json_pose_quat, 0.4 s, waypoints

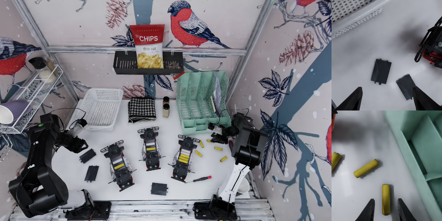R 382 -355 44, 14 54 -83, 96 -26 -1, 31. L 272 379 159, 33 -21 -92, -49 -87 2, 70. Camera -117 -41 903, 64 -2 -77, 1 -100 3
{"right": {"position": [0.382, -0.355, 0.044], "rotation": [0.181, -0.761, -0.579, -0.230], "gripper": 0.031}, "left": {"position": [0.272, 0.379, 0.159], "rotation": [0.059, 0.948, -0.249, 0.189], "gripper": 0.070}}

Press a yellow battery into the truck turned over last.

{"right": {"position": [0.383, -0.353, 0.044], "rotation": [0.185, -0.757, -0.580, -0.237]}}
